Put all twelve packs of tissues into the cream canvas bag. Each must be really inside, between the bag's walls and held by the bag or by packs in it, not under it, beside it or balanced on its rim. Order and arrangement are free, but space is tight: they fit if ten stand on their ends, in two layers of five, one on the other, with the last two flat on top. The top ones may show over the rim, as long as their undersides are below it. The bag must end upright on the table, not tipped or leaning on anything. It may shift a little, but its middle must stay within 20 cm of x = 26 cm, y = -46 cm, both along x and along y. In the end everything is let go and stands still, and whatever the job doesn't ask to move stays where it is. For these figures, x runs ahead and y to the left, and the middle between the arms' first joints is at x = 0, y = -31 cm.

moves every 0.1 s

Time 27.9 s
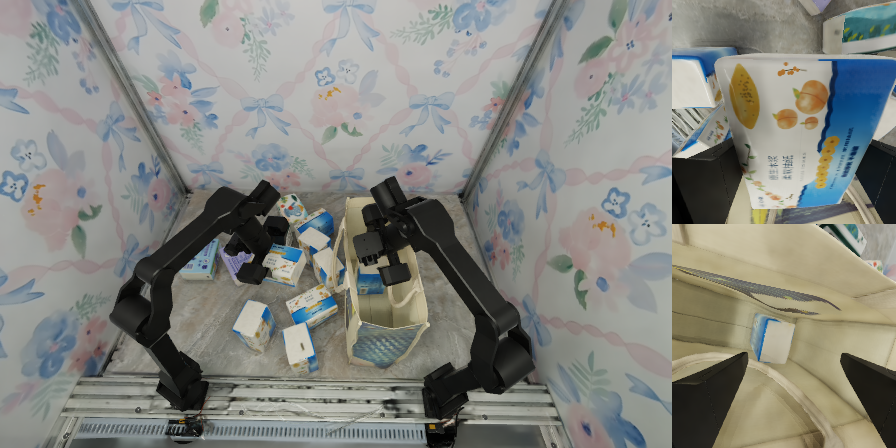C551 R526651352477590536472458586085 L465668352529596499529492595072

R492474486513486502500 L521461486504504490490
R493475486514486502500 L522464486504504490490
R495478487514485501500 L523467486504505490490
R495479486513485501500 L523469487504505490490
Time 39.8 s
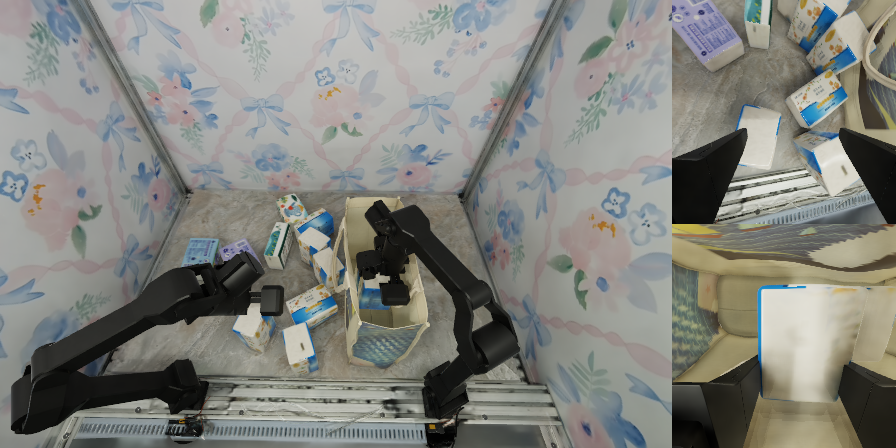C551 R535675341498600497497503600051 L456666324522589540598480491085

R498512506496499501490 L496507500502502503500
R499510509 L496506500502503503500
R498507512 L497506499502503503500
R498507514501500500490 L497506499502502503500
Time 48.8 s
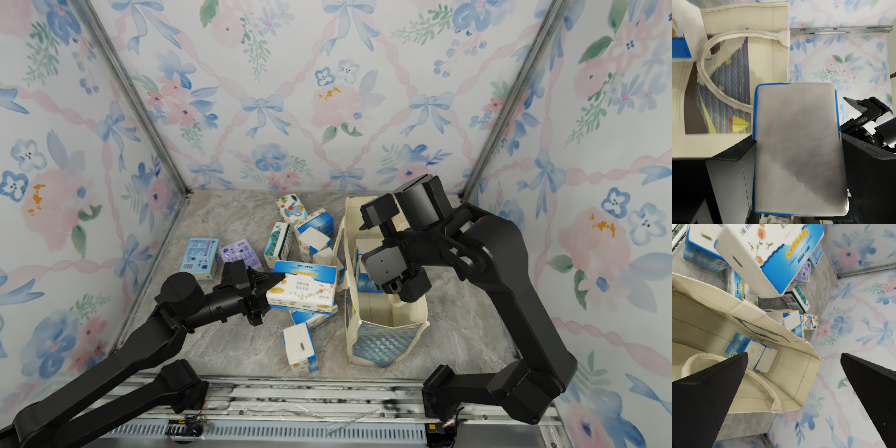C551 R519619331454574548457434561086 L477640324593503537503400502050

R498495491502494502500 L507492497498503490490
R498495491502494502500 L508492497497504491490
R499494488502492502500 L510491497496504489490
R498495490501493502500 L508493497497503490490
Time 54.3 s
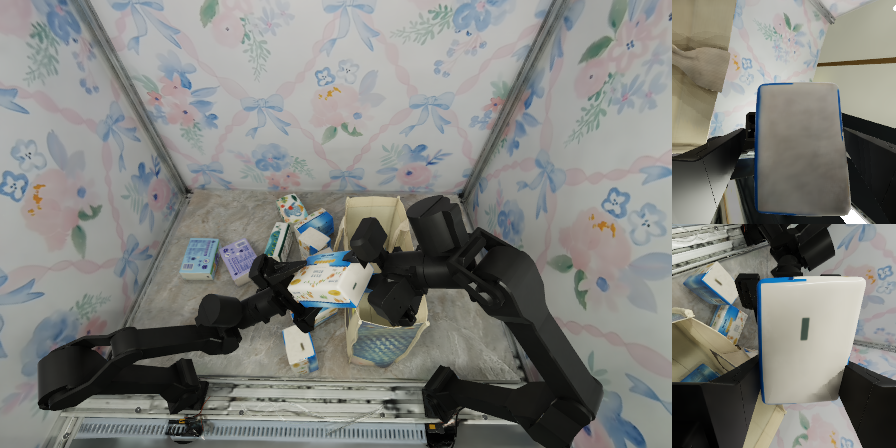C551 R509616317427560532447420529051 L494627319585451517448420530088

hold
hold
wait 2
R505499505499506499490 L495502499
R510499508497512498490 L491506498
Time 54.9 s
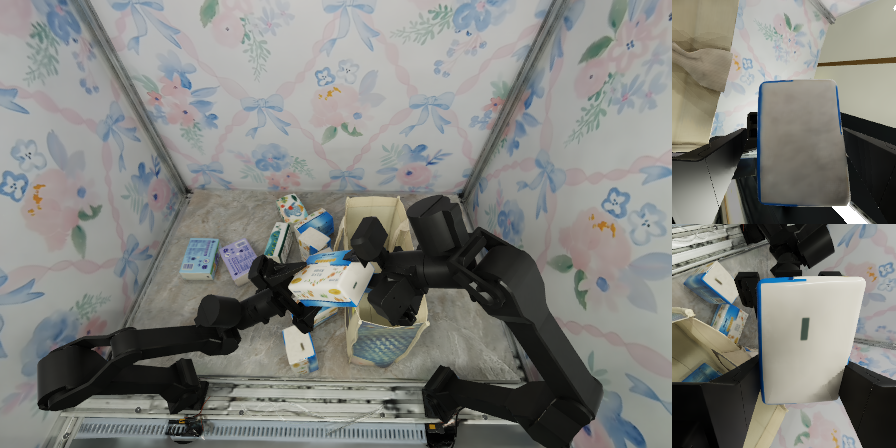C551 R509616318427560533447420530051 L494628319585451517448420529086

R509499507497510498490 L492505498
R508499507498510499490 L492505498
R510498508498512499490 L490506498
R508499507498510499490 L492506498
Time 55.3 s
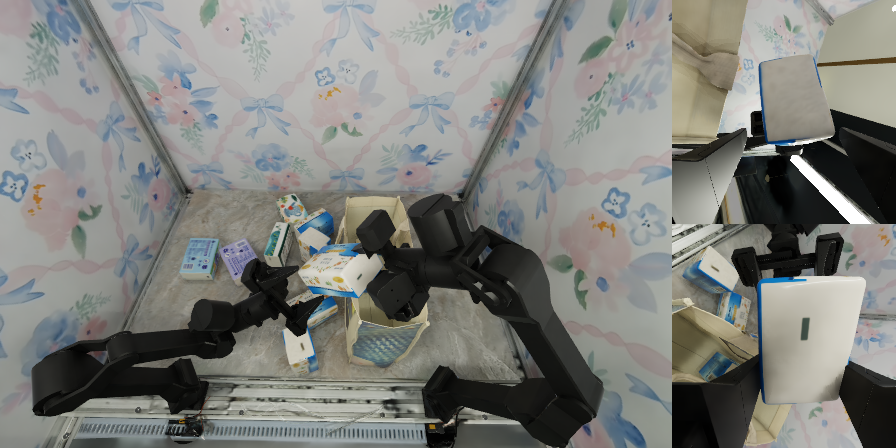C551 R514616321436564543452423542051 L490630318585451518448420529086

R510499507498510498490 L491504498
R510499508498511498490 L490505498
R509498507498510499490 L492505498
R509499507498510500490 L492506499499500502500
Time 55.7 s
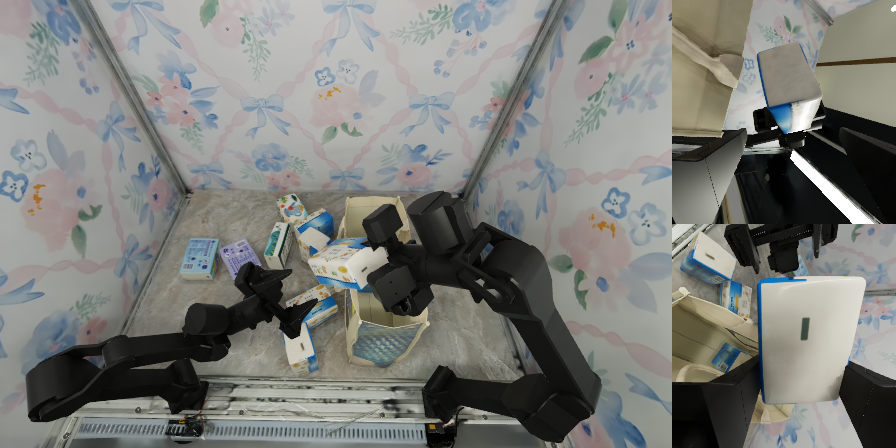C551 R517616324444566550456426551051 L486632318585451518448420529086

R510499508498512499490 L491508501499499503500
R511500509498512499490 L491508501499498503500
R511500509498512499490 L493509503497498504500
R512501509498512499490 L493510505496497506500
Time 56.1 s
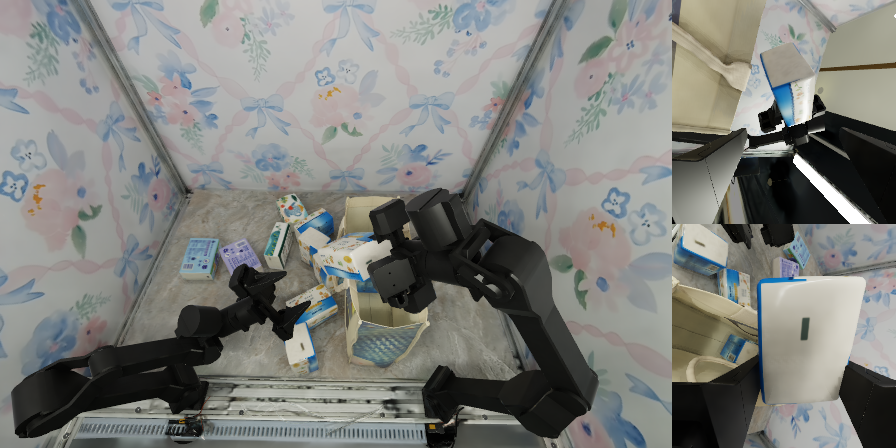C551 R521616327454569556464428559051 L483635318587456521451418530086

R512501508499512499490 L494511506496497506500
R511502508499512499490 L497511508495497508500
R511503509498512499490 L499510510494496509500
R512503509498512499490 L501510511494496510500
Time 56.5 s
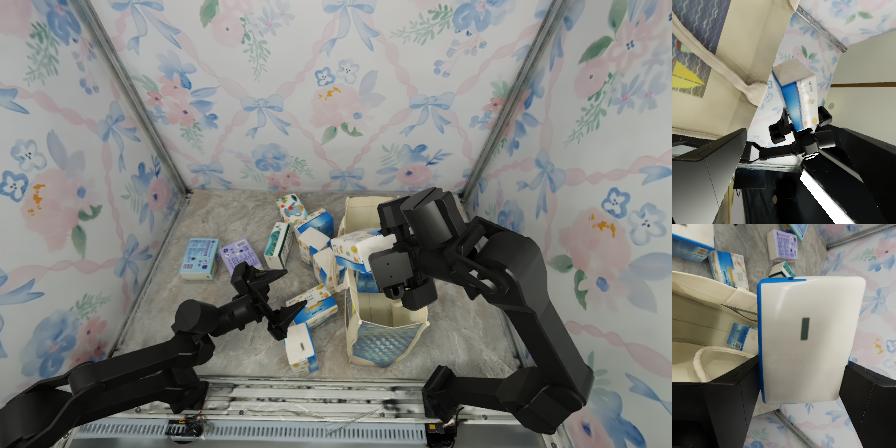C551 R526617331465571561473430566051 L482640322591469528460415535086

R512505509498512499490 L501508511495496510500
R511507508497511499490 L502508512495497510500
R510509508497511499490 L502508512494497510500
R506506505498507499490 L502505508496498506500
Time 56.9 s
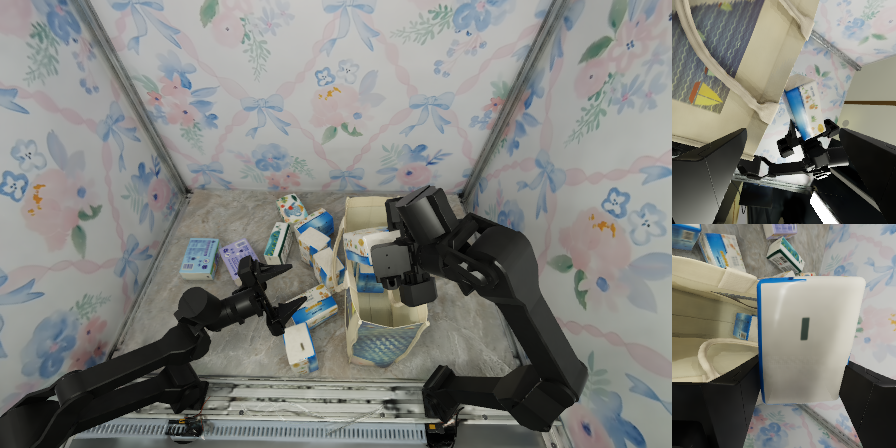C551 R530620334476574563482433572051 L483644326593483534470413540086

R504507505498506499490 L503504507497498507500
R505510506497506500490 L503505511496497509500
R506513507496508499490 L503506513494497510500
R503508504497505499490 L502505508496498506500
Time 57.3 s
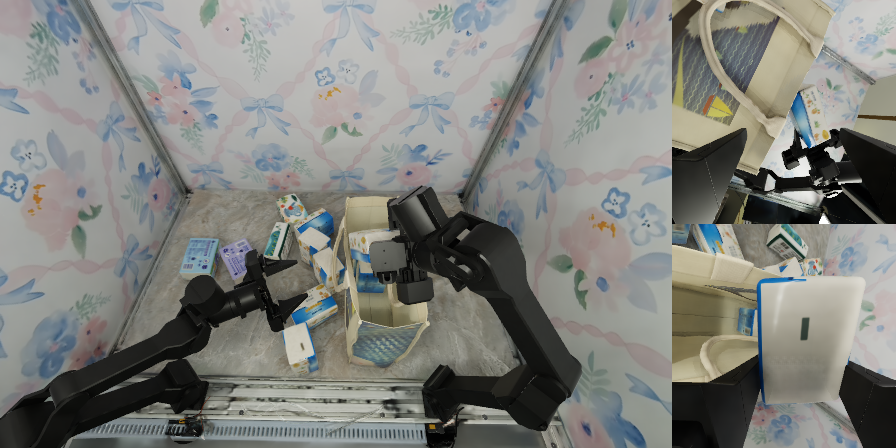C551 R532623336482576562488436576051 L484646330593496537479413544086

R502508503497504499490 L502505508496499506500
R503512504497504499490 L503506510496499508500
R503515504496505499490 L503506513495498510500
R502510504497504500490 L503505509496498507500
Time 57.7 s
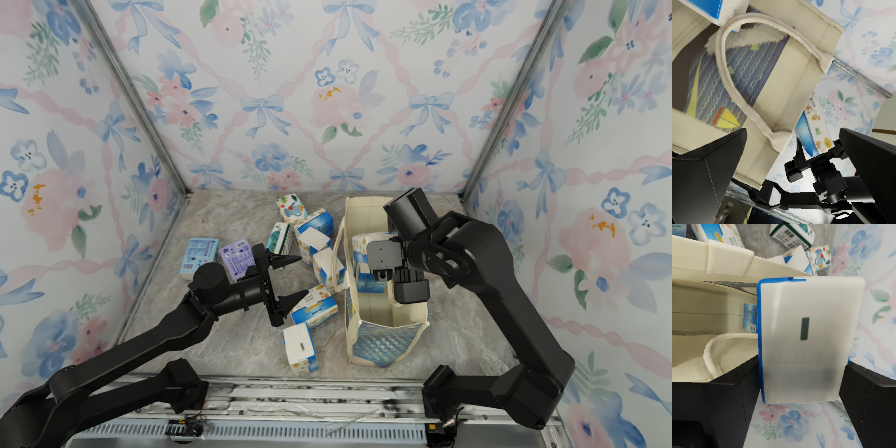C551 R533628337487579559492440579051 L485649334592508539487414549086

R502509503497503499490 L502504509496498506500
R503512503495503499490 L502505510496499507500
R502515503495503499490 L503505511496499508500
R502516503495503499490 L503506511495499508500
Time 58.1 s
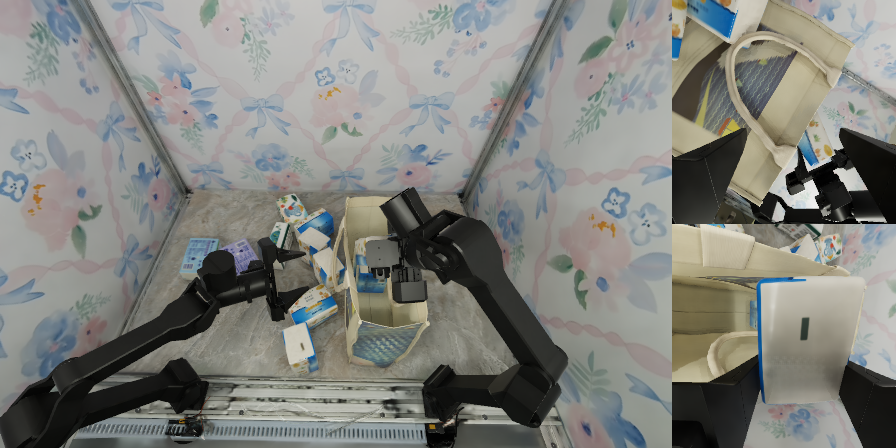C551 R534632339490583555494444583051 L485650337590518539494415553086

R501510502497502499490 L502503507497499505500
R501508502496502499490 L501503507497499505500
R501512502495501499490 L502504509496499507500
R502515502494502499490 L502505511495499508500
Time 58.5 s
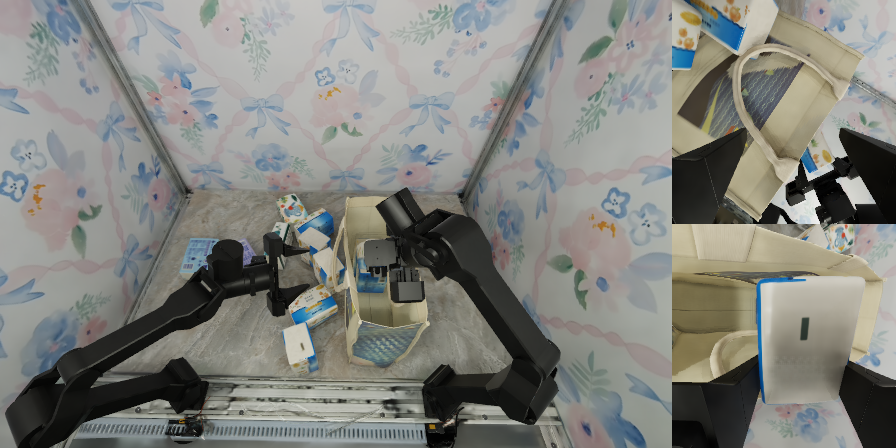C551 R534637339493586551496449586051 L486652340588528539501418557086

R501515502494502499490 L503506510496500508500
R501514502494501499490 L503507511495500508500
R501515501494501499490 L503506511495500508500
R501515501493501499490 L502506512495499508500
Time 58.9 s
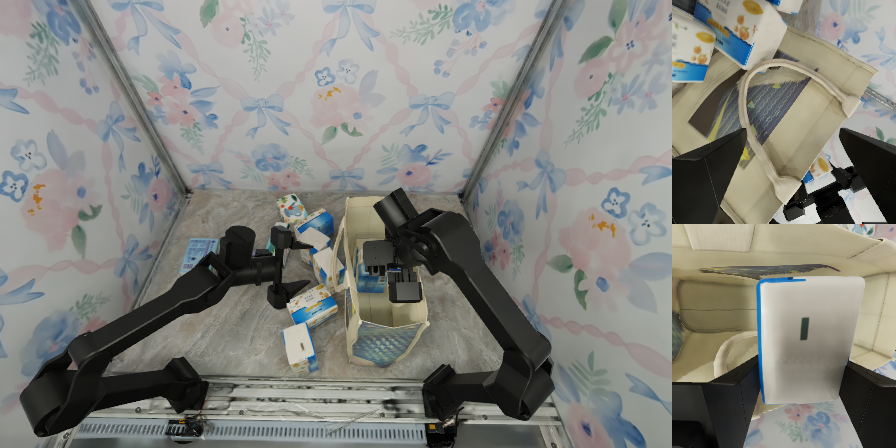C551 R535643340495590543497457590051 L487655345583542537511423563086

R500514501494501499490 L502506511495499507500
R500514501494500499490 L502507511495500507500
R500515500493500499490 L502507511495500508500
R501516500492500499490 L502506511495501508500
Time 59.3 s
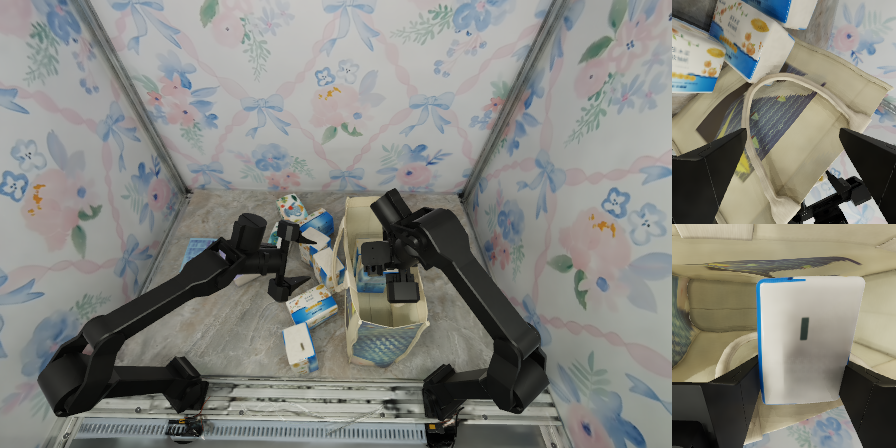C551 R535648340496593536498464593051 L488657349579551534517429568086

R501514500493500499490 L502506510495500507500
R500514500494500499490 L502506511495500507500
R500514499494500499490 L503507511495501508500
R500515498493500499490 L503507510495501508500
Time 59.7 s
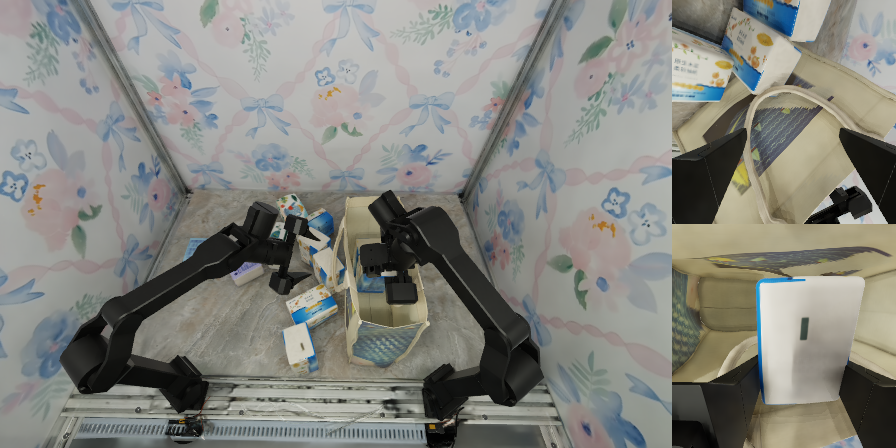C551 R535654340497596527498473596051 L489660353573562529525436573086

R501514499493500499490 L502507509495501507500
R500514498493500499490 L502508510494501507500
R500514498493500499490 L502508511494502507500
R500515497493499500490 L502509511494502508500
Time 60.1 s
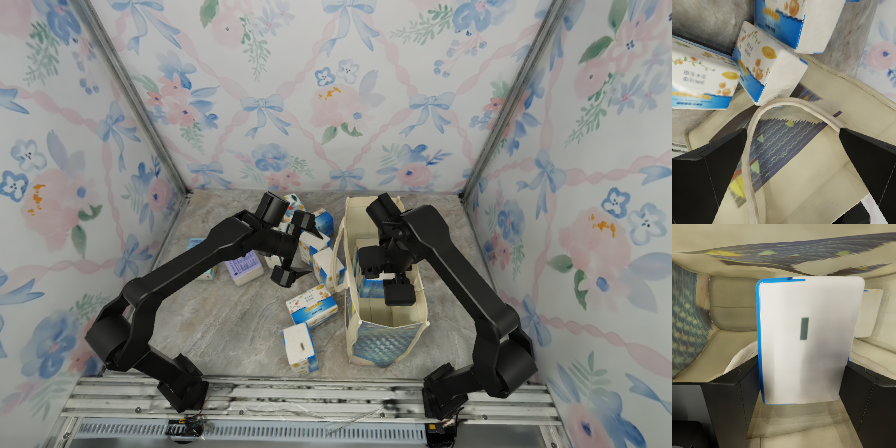C551 R535660339499599516497484599051 L490664357566572522534446577086

R500514497494499500490 L502508511494501507500
R500514497494500500490 L502509510494501507500
R499514497494500500490 L503509509494502507500
R499515497494499500490 L503510509493503507500
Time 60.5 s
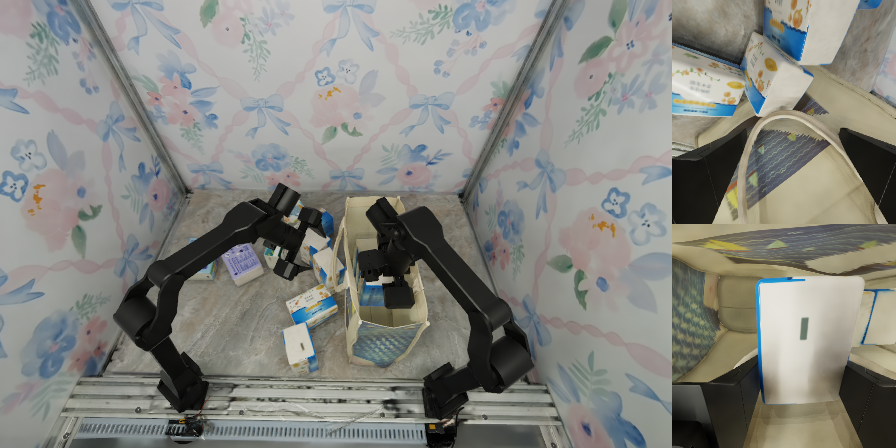C551 R535665338498600509497491600051 L491667360559579515540455580086

R500515497494499500490 L503510509493503507500
R500515496494500500490 L503510508494503507500
R500514496494500500490 L503510507494503507500
R499514495495500500490 L503509506494503506500
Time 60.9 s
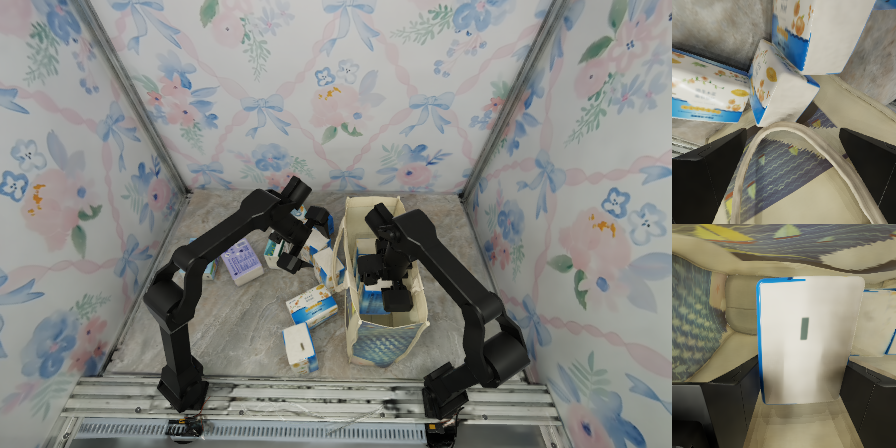C551 R536672337498600500497500600051 L492671364551586503548468582086

R499514496495499500490 L503509507494502506500
R500510497497499500490 L503507504496501504500
R500509497497500500490 L502505502497501503500
R500509497497500500490 L501504502497501503500
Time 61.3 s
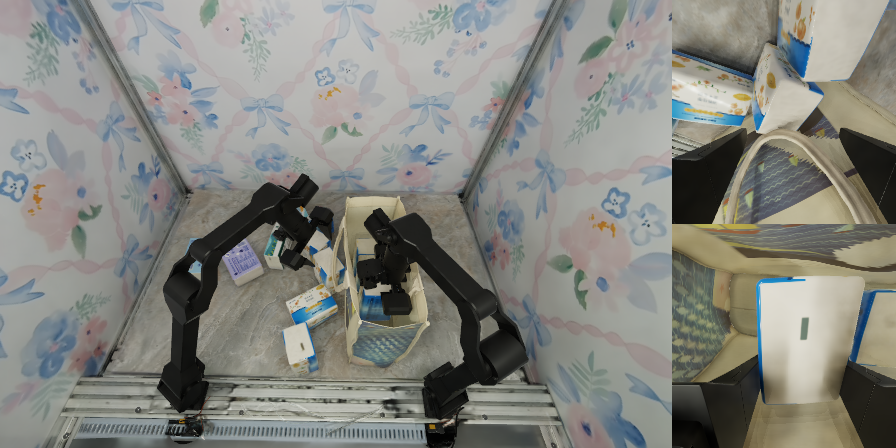C551 R535676335498600495496505600051 L493674365546589497551476583086

R500510497497500501490 L502504502498502502500
R500510496497500500490 L501504501498501502500
R500508497497500500490 L502503501499501502500
R500507497 L502502501498501501500
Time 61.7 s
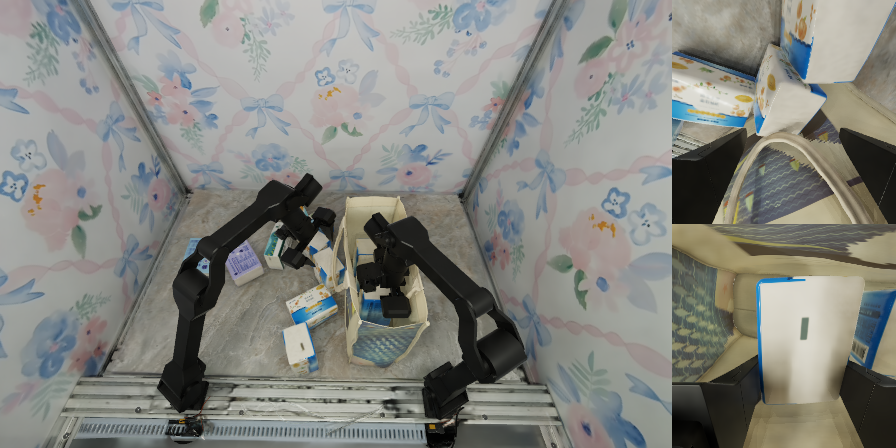C551 R535679334498600492496508600051 L493675365544590494553480582086

R500507498498500500490 L501502501499501501500
R500506498 L500502501499501501500
R500505498499500500490 L501502501499501501500
R500505498498500500490 L501502501499500501500
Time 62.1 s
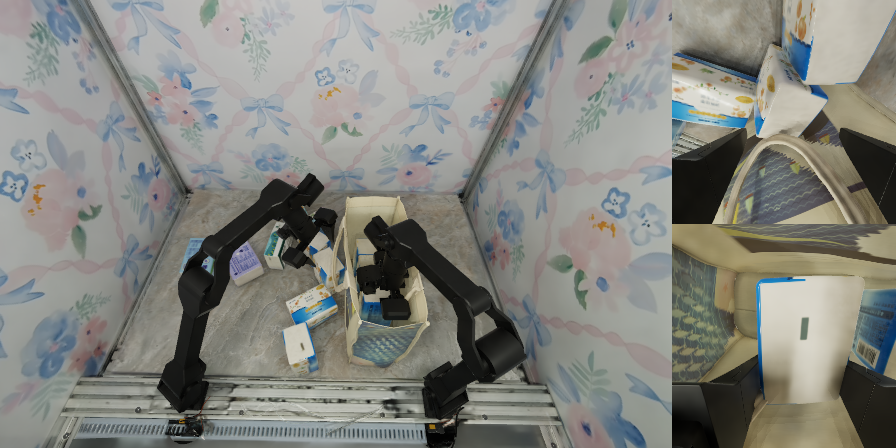C551 R536682333498599490497510599051 L494676366542590492555482582086

R500505498 L501502501499500501500
R500505498 L501502501499500501500
R500504498499499500490 L501502501499501501500
R500504498498499500490
